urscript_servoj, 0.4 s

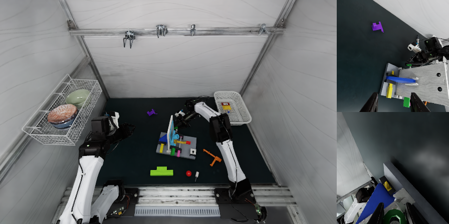R joints 22 148 126 -73 -57 12, 399 -2 65, -34 77 -54, -7 -60 -80, 26. L joints 2 49 52 -43 27 -28, 264 242 256, 72 -41 -57, 4 -79 62, 44. Camera -134 37 862, 65 1 -76, 0 -100 -1
servoj([0.3761, 2.5812, 2.2023, -1.2781, -0.9995, 0.2149]) # right
rq_move(186) # right
servoj([0.0391, 0.8538, 0.9100, -0.7538, 0.4635, -0.4938]) # left
rq_move(138) # left

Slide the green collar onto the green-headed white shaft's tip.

servoj([0.3759, 2.5908, 2.2178, -1.3080, -1.0059, 0.2141]) # right
rq_move(254) # right
rq_move(137) # left
